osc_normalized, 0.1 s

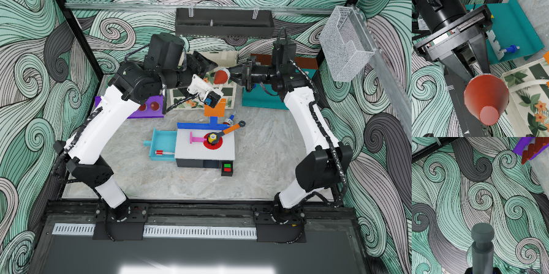R 373 -82 396, 31 92 -24, -49 -6 -87, 15. L 302 -18 452, 56 -68 -47, -26 39 -88, 69. Camera -194 -12 931, 51 0 -86, 1 -100 1

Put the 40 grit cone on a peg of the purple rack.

[0.000, 0.000, 0.000, 0.000, 0.000, 0.000, 1.00, 0.017, -0.033, -0.022, 0.003, -0.002, -0.009, -0.45]
